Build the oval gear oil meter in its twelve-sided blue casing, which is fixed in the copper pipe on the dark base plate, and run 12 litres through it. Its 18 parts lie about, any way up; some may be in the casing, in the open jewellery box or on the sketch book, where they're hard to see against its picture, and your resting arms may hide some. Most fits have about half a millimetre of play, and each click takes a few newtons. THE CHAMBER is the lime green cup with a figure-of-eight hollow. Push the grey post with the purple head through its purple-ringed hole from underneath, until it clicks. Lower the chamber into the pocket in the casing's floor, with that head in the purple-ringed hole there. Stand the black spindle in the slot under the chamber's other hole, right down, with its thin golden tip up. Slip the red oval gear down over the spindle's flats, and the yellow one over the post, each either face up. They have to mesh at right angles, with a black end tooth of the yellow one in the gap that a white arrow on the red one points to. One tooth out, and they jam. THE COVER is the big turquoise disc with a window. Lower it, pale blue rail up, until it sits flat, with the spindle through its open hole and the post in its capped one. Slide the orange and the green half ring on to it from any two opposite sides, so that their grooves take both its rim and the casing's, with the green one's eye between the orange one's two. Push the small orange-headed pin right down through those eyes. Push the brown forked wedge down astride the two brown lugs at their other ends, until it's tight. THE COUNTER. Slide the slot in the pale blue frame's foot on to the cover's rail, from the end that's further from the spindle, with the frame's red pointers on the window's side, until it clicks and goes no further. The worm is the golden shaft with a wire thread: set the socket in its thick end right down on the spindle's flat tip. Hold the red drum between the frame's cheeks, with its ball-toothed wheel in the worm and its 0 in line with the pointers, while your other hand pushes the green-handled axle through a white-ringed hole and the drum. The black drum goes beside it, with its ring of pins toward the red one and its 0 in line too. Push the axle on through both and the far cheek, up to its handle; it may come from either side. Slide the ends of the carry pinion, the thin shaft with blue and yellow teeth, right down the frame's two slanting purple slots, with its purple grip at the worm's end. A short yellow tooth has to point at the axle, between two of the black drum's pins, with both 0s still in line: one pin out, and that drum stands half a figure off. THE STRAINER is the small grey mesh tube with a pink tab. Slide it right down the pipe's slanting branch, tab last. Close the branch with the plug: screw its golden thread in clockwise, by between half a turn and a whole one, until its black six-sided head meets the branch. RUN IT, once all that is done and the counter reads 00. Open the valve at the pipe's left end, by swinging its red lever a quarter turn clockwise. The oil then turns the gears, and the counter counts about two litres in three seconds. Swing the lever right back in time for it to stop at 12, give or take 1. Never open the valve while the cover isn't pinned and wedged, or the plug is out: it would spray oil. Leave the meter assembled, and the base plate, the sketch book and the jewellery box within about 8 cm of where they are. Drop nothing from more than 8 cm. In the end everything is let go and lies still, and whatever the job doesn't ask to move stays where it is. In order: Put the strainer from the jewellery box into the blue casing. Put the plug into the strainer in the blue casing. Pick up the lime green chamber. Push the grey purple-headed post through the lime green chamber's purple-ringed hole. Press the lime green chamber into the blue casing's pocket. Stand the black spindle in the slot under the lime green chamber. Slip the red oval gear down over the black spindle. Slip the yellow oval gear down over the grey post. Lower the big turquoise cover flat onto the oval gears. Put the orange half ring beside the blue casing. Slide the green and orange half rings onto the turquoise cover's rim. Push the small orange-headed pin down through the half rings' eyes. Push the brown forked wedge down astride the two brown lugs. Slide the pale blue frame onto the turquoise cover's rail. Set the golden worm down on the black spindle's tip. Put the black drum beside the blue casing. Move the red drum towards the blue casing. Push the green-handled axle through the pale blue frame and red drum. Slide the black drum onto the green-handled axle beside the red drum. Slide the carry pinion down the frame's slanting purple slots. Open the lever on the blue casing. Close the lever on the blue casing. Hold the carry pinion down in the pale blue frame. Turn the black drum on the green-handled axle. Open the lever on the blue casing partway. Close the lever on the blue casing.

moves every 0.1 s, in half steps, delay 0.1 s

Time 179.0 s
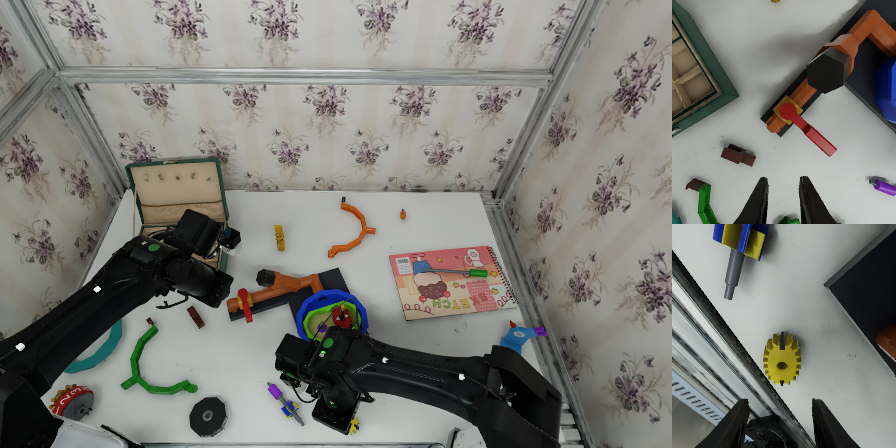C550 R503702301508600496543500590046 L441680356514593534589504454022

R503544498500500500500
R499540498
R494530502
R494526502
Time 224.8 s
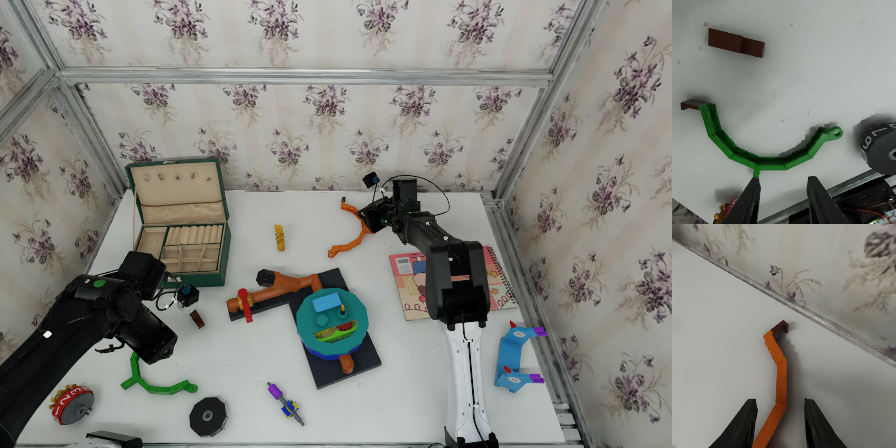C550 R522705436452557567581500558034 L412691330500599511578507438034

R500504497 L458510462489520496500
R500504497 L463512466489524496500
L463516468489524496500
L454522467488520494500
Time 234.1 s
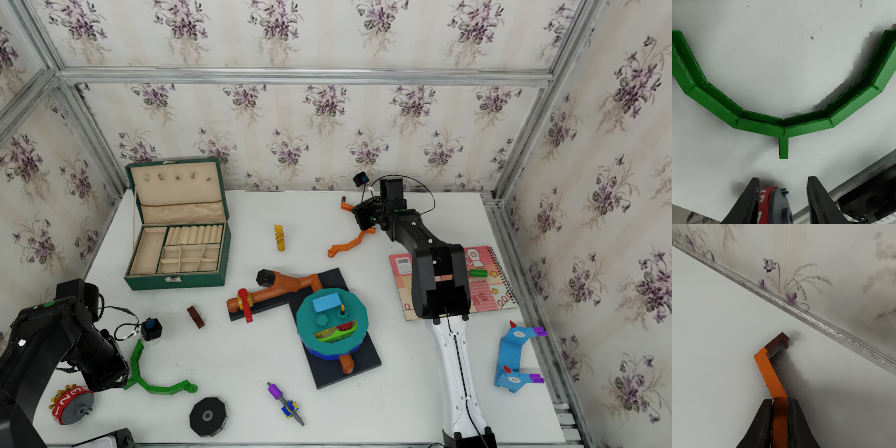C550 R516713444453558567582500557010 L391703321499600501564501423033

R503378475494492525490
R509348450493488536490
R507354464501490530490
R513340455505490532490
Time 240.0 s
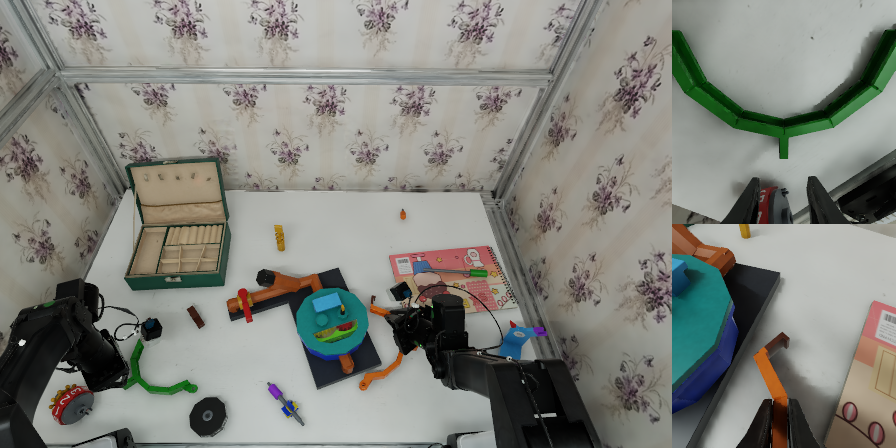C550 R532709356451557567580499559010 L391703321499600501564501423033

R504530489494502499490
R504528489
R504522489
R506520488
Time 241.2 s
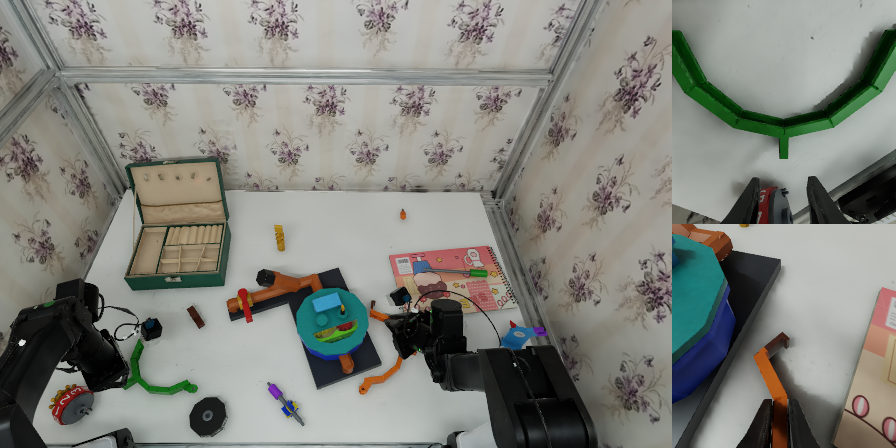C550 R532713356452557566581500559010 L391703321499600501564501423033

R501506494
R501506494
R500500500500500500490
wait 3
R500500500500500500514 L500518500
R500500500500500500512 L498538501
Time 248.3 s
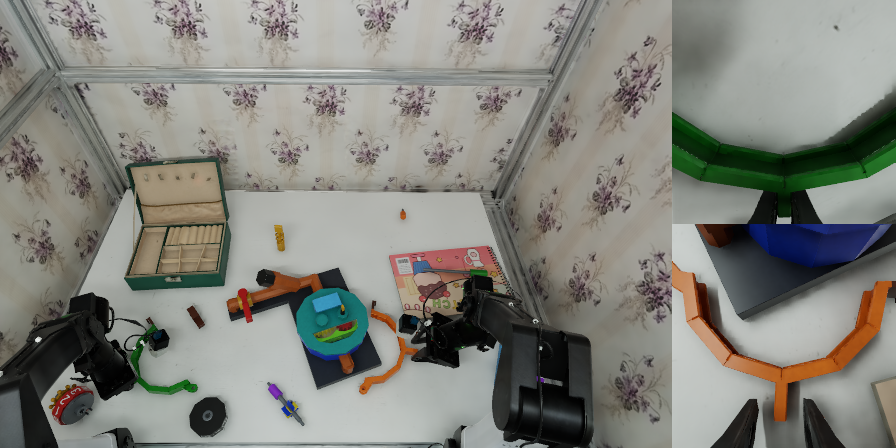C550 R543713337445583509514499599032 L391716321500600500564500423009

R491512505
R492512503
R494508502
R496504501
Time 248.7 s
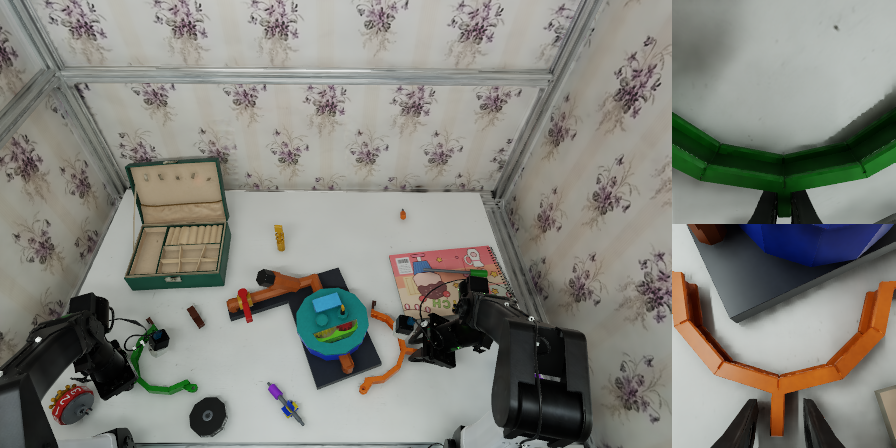C550 R542715337445583509514498599032 L391716321500600500564500423009

R496502501
R496502498
R496502498
R496502498
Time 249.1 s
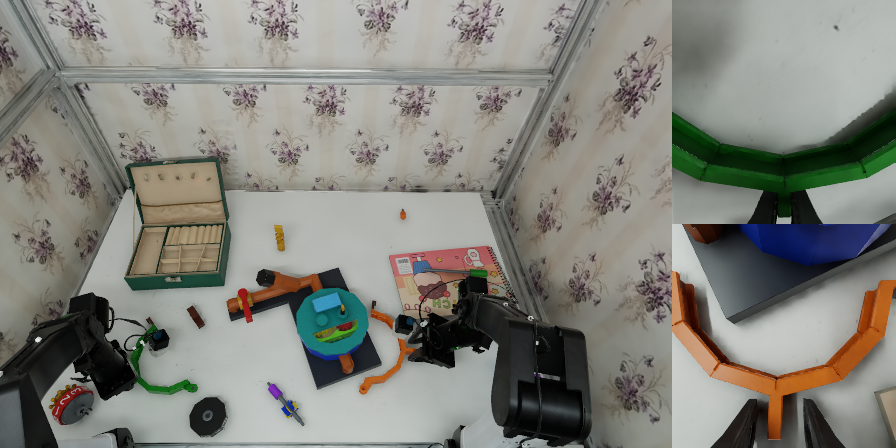C550 R542716337445583510515498599032 L391716321500600500564500423009

hold
hold
hold
hold
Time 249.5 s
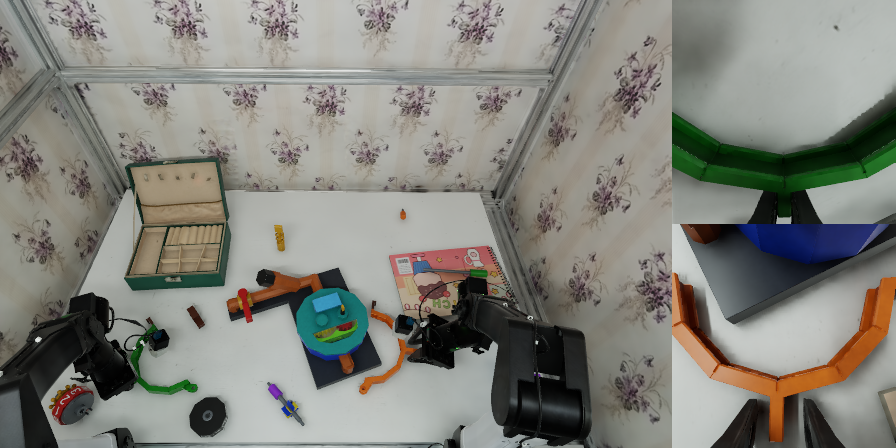C550 R542716337445583510516499599032 L391716321500600500564500423009

hold
hold
hold
R500500500500500500476
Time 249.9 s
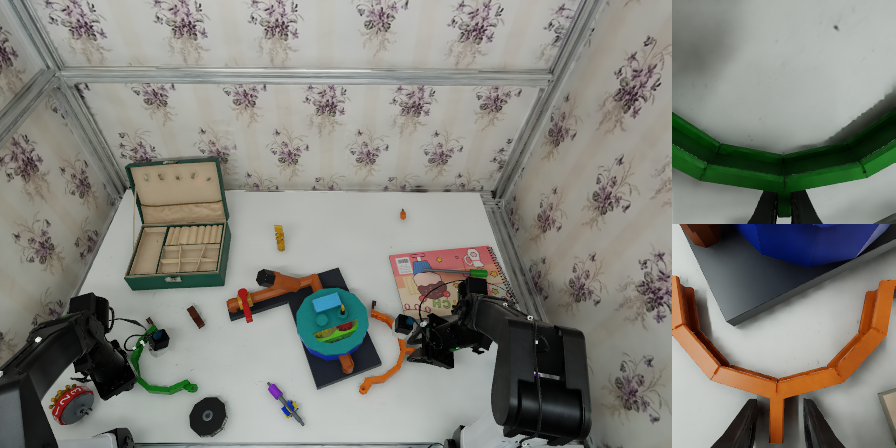C550 R542716337444582510516499599032 L391716321500600500564500423009

R500500500500500500476
R500500500500500500488
hold
hold
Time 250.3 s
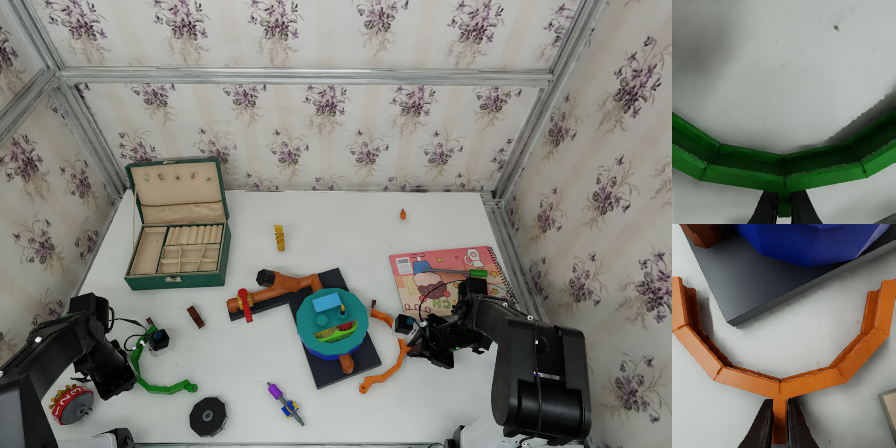C550 R542716337444582510516499599009 L391716321500600500564500423009

hold
R500500500499500498491
R500500500499500498491
R500500500499500498492
hold
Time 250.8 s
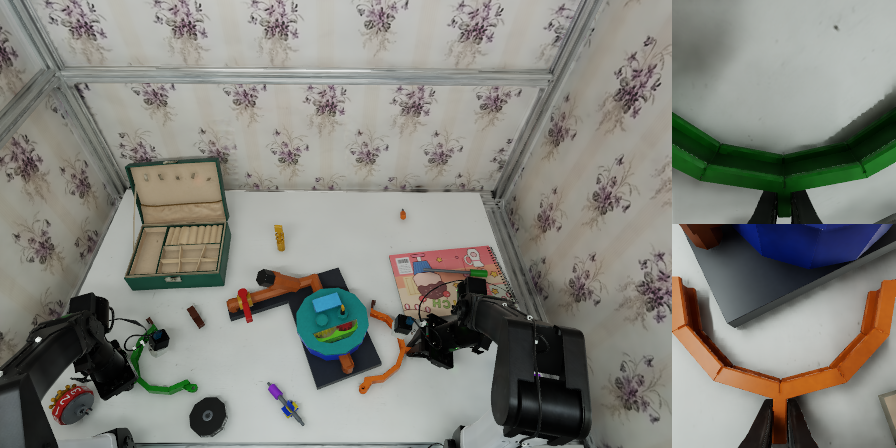C550 R541716337444582509516500599009 L391716321500600500564500423009

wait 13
R503480500 L500480500
R500460500 L500460500
R508424494501510504492 L489422509500508497492
R516394488503518510492 L479388524502516496492
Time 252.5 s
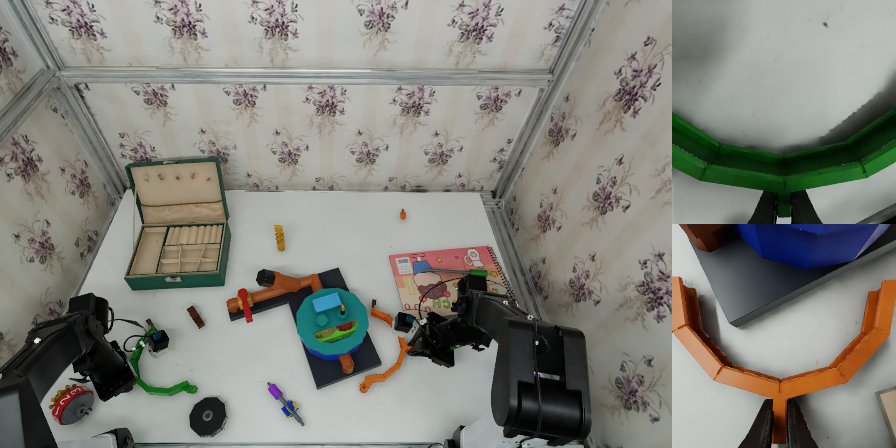C550 R542713337445583508516501599009 L391714320501600499564499423009

R518374481501528514492 L490368533502524496492
R516368475498532520492 L514368527499532493492
R479414486495520519492 L544396514493534491492
R452462500495506517492 L562418507489534489492
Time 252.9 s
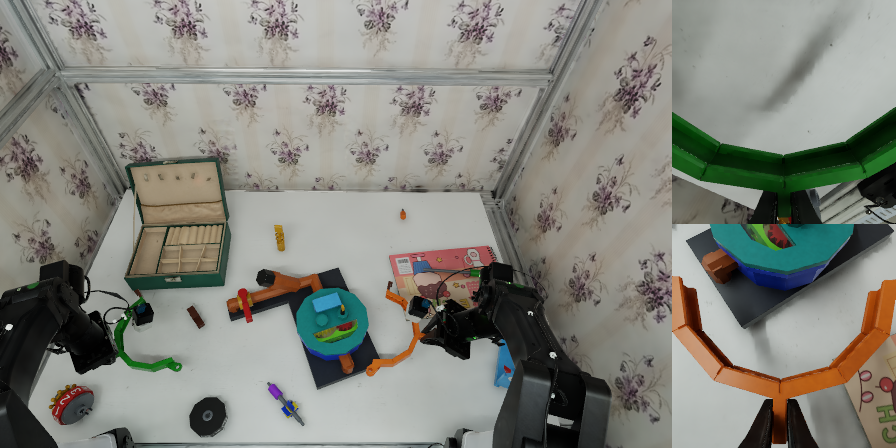C550 R547696337446582518528497596009 L388694328500600505556504417009

R436498512494498512492 L566438504487528490492
R438516528498492507492 L569448507490524490492
R445524540502490503492 L574452513495520494492
R453528547507488499492 L576458516496516495492
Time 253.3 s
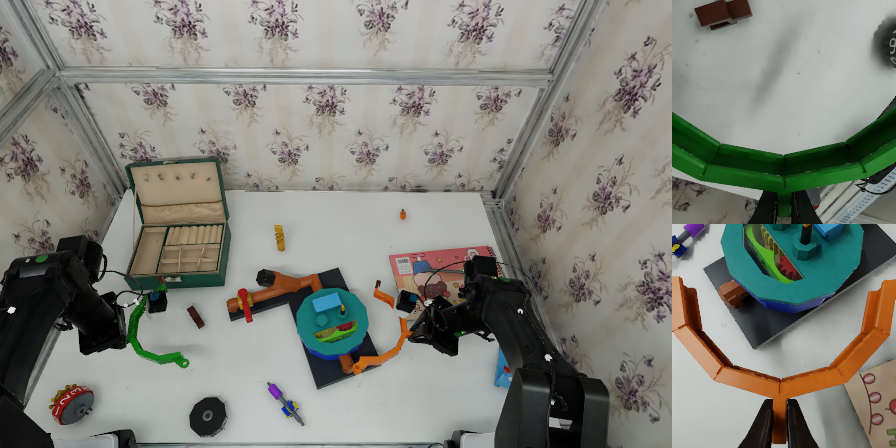C550 R538696337443582512525504597009 L398684331504600502541500409009

R467518546510490497492 L580464518496514495492
R481506543513494497492 L581470523496512495492
R487500538513496497492 L580476524498510497492
R492496529512498499492 L583482524500508497492
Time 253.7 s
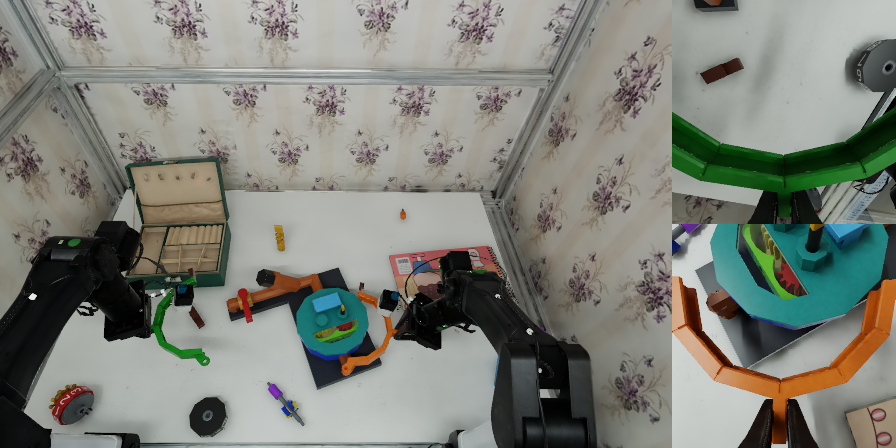C550 R533700341444583507519505598009 L411679334505600500529498404009

R494496522510498500492 L584484526500508497492
R499494518510500503492 L582486527500508497492
R498494517510500503492 L583492531503508498492
R498494517510500503492 L586496532503508498492
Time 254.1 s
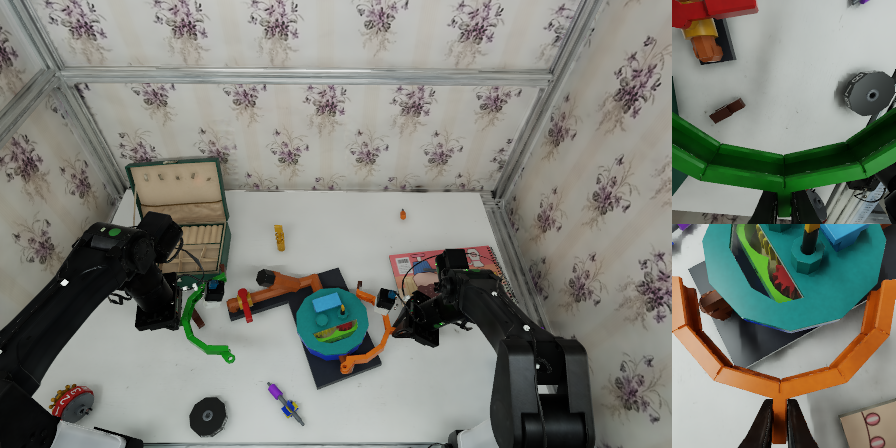C550 R532701342445583507518503598009 L424678337506600498520497402009

R498492517510500503492 L584498533503508498492
R497494512507500502492 L588502541506508498492
R499494508 L589506542508510497492
R499494506 L588508541509510498492
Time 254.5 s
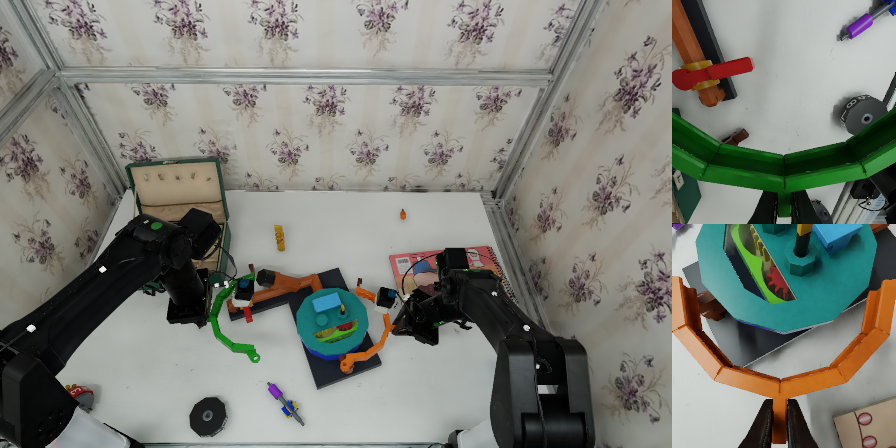C550 R532700343445583509518501598009 L437680340505600496512496401009

R498494504 L586514545509512498492
R498496501 L587520549509514498492
R497496500 L582522550510514500492
L578532551510516500492
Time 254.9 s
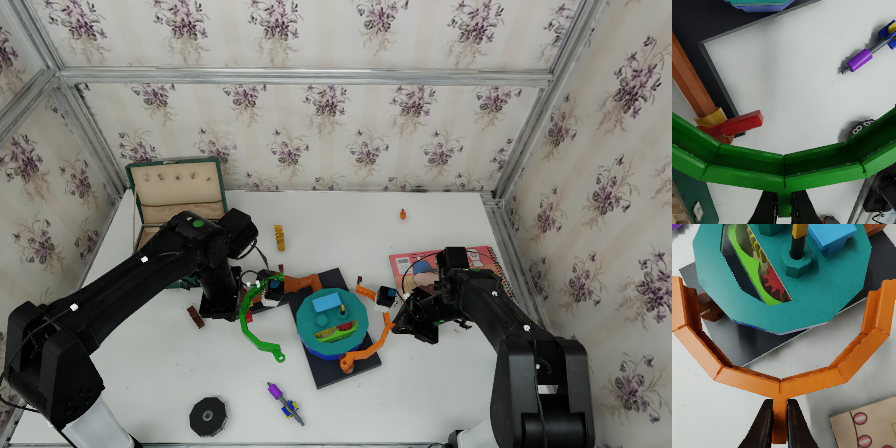C550 R532700344445583510518500598009 L450684344504600496503496400009

L571536551511518501492
L564538552510518503492
L549528546511514501492
L533526542511514501492
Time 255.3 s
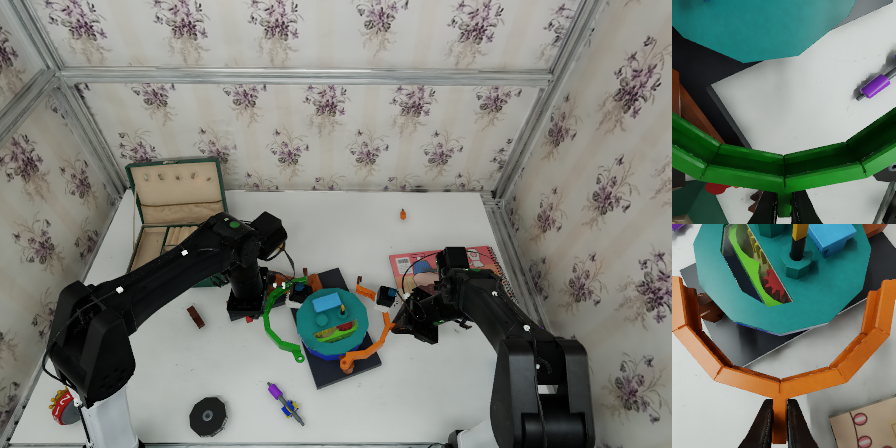C550 R532700344445583510518500598009 L460691348503600495495495400009

L522524538511514501492
L520524538511514504492
L520526538510514503492
L518520536510512503492
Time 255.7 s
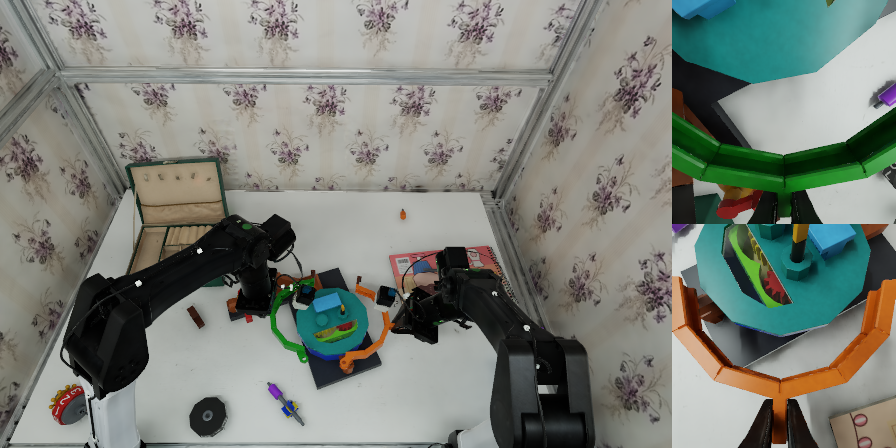C550 R532700344444582510518500598009 L462695351501600496490496401009

L517514532510512503492
L515512532510510503492
L511512530510508503492
L508514529508508501492
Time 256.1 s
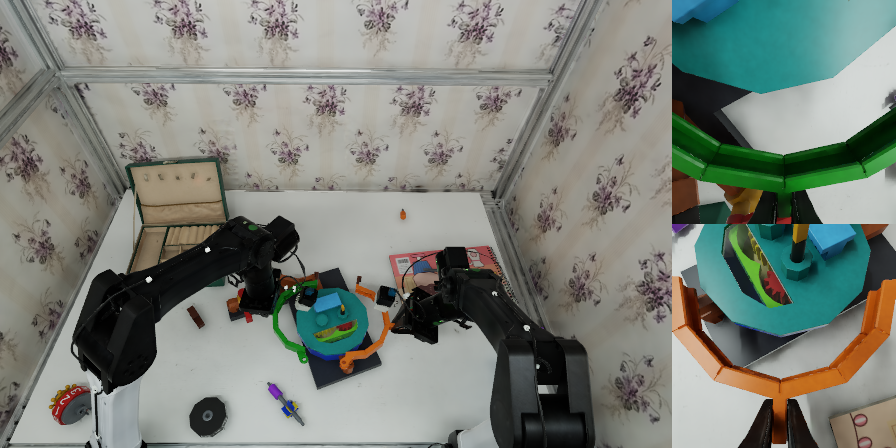C550 R532700344444582510518500598009 L463698353500600497486497401009

L507512528508508501492
L506510523507506502492
L505510519507504502492
L504508518505504503492
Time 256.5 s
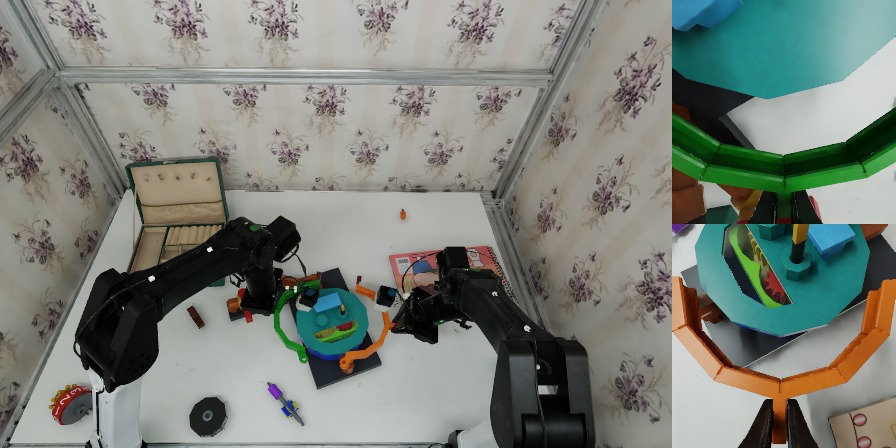C550 R532700344444582510518500598009 L463699354501600498483498401009

L505508516505504503492
L504508515505502503492
L504508515
L504504515
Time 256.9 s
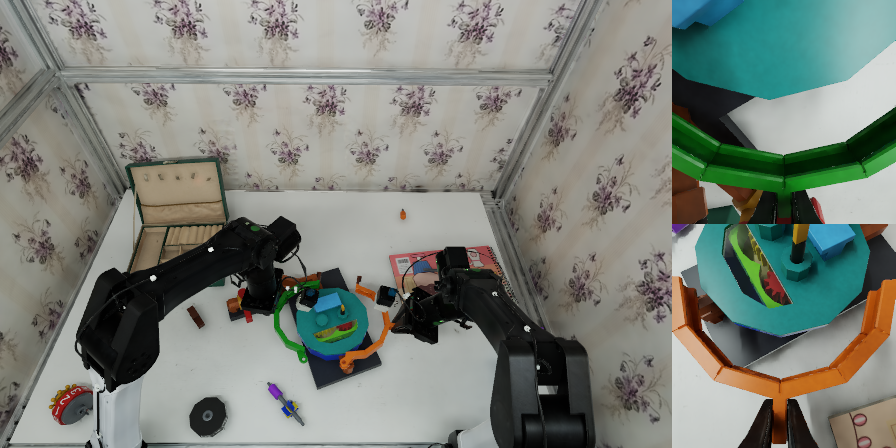C550 R532700344444582510518500598009 L463700355500600498483498401009

L504500512
L505496509
L504494505
L502496503
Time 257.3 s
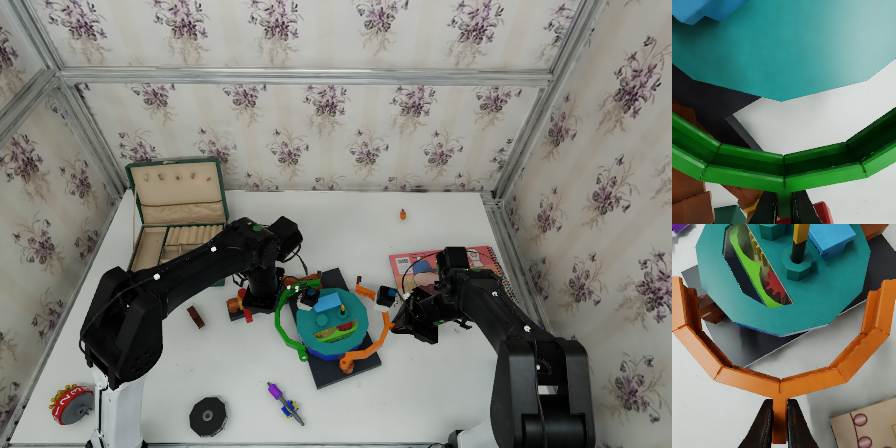C550 R532700344444582510518500598009 L463700356499600500483500402009

hold
hold
hold
hold
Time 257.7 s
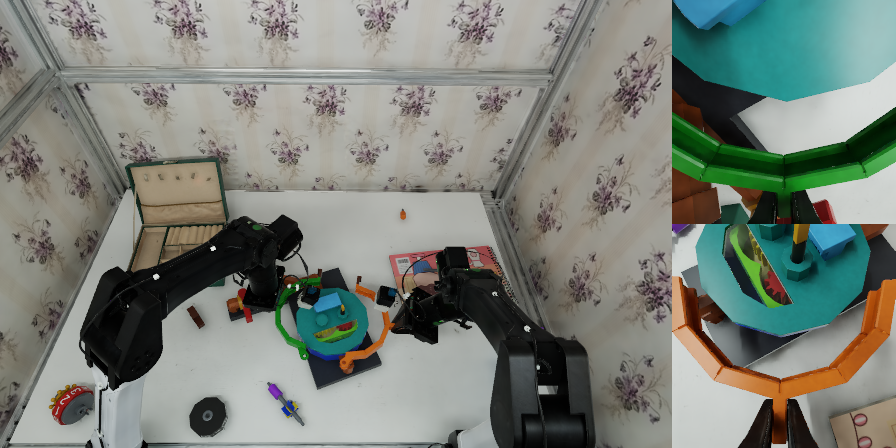C550 R532700344444582510518500598009 L464700357499600501483501402009

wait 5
L508506494
L515510493
L519514492
L521514494500500500492
L519510498
L518508501
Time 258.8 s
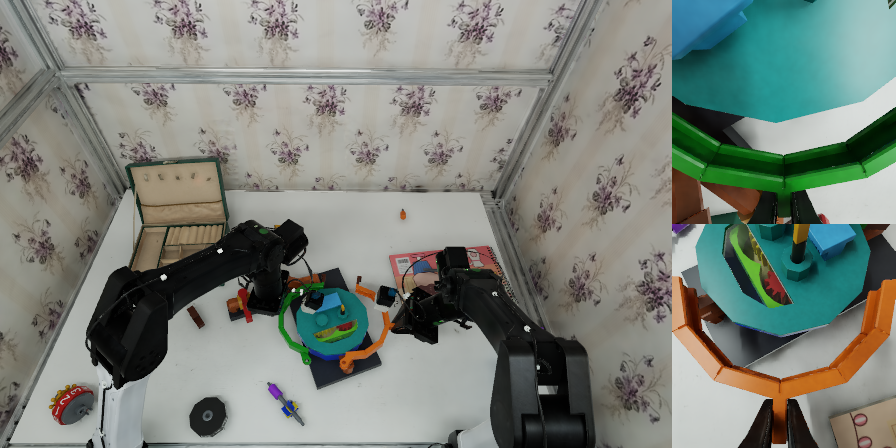C550 R532700344444582510518500598009 L466702356498600499481499402009

L520508500500498497492
L520508500
L516506498
L512504499
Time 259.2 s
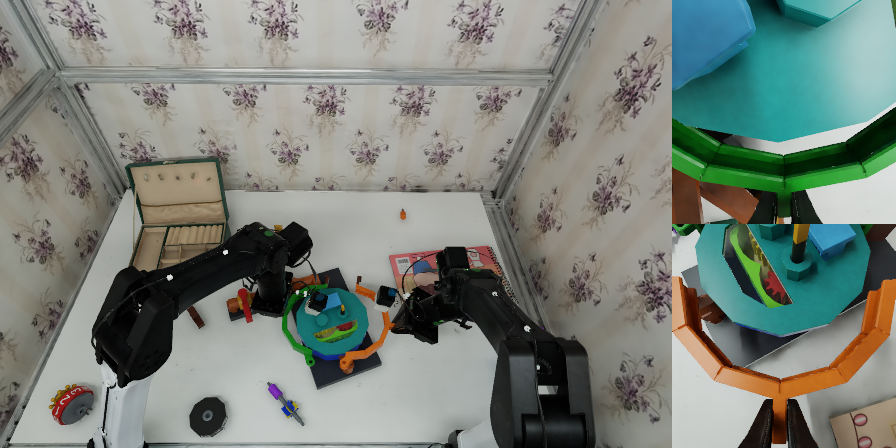C550 R532700344444582510518500598009 L467703355498600500481499402009

L509502498
L507502499
L507502499
L507502499
L506502498
L504500499
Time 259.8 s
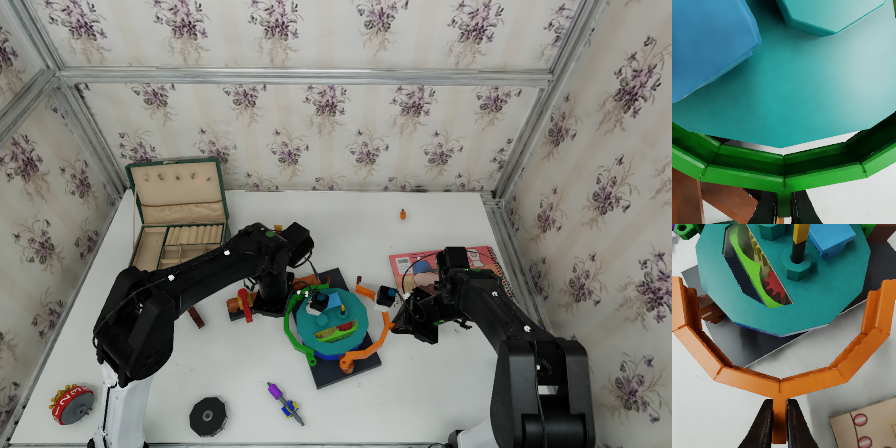C550 R532700344444582510518500598009 L468703356498600500481500402009

hold
hold
hold
hold
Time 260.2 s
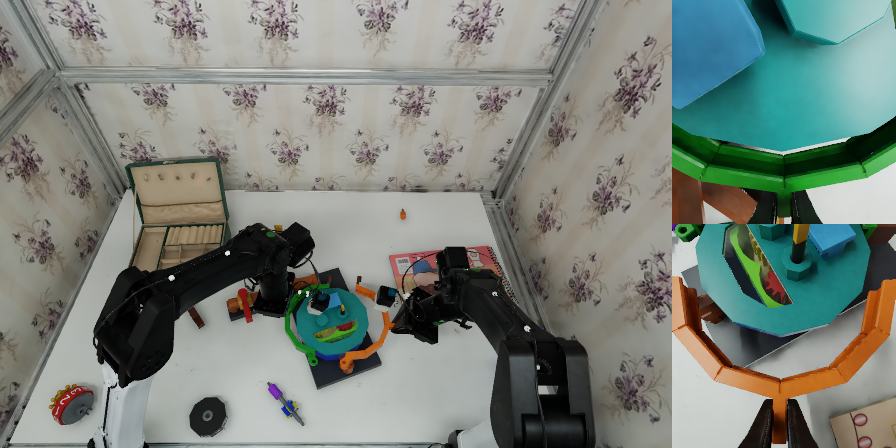C550 R532700344444582510518500598009 L469703356499600500482500402009

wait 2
L500500500
L502500499
L504500499
L504500499
L507500499
L509500498
L509498498
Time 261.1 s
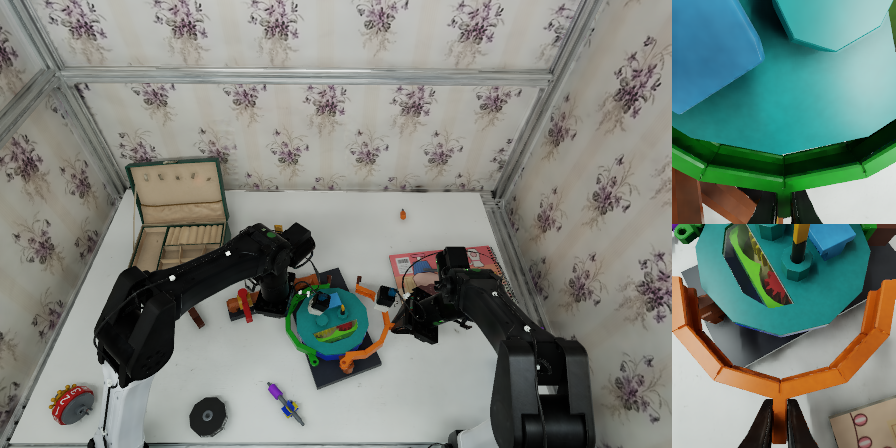C550 R532700344444582510518500598009 L469704355499600500482500402009

L509498498
L509498498
L509498498
L504498499
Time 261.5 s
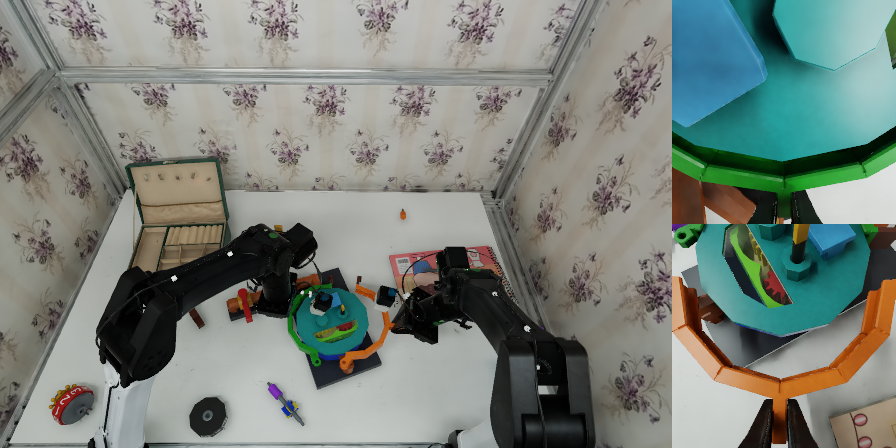C550 R532700344444582510518500598009 L470703355500600500482500402009

hold
hold
hold
L503498498500500503508
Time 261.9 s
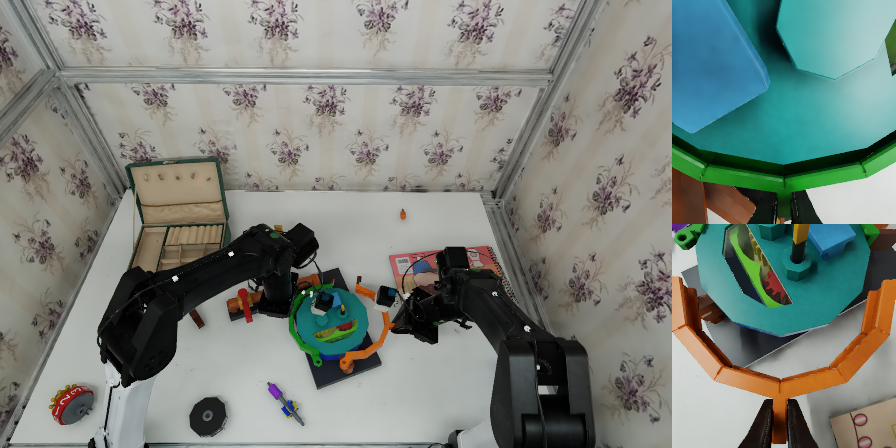C550 R532700344444582510518500598009 L471703355500600500482500402009

L508500497
L508500494
L506500495
L502498496
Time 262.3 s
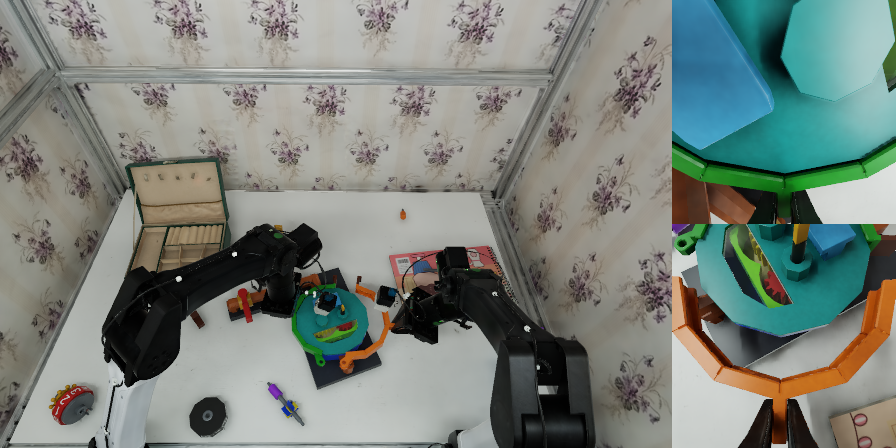C550 R532700344444582510518500598009 L473703355500600500482500402009

L500500497
L500500497
L502500499
L502500499
